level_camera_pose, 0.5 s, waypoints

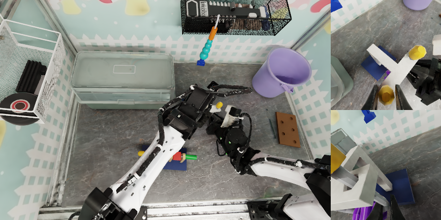R 243 650 272, -29 27 92, 88 45 14, 9. L 169 554 259, 46 71 53, 75 1 -66, 20. Camera 750, 6 91 40, 100 -7 0
R561663318471527592588545514009 L542639315546571553575501434020

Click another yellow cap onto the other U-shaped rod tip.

R561662318472526592588545514000 L542641314546572552575500434000
